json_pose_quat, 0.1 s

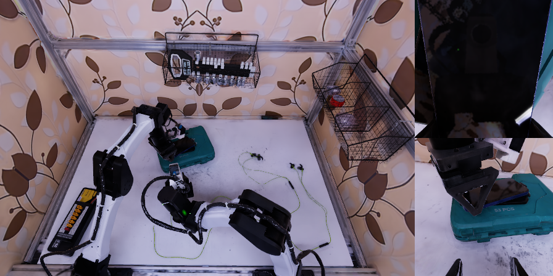R 329 72 110, 93 19 -31, 20 -98 2, 37. L 458 133 82, 1 -12 -99, -76 -65 7, 71. Camera -118 -47 890, 64 0 -77, 1 -100 0
{"right": {"position": [0.329, 0.072, 0.110], "rotation": [0.051, -0.803, -0.089, -0.587], "gripper": 0.037}, "left": {"position": [0.458, 0.133, 0.082], "rotation": [0.054, 0.907, -0.417, 0.031], "gripper": 0.071}}

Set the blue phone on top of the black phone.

{"right": {"rotation": [0.052, -0.803, -0.089, -0.586]}, "left": {"position": [0.472, 0.134, 0.080], "rotation": [0.034, 0.906, -0.418, 0.057], "gripper": 0.031}}
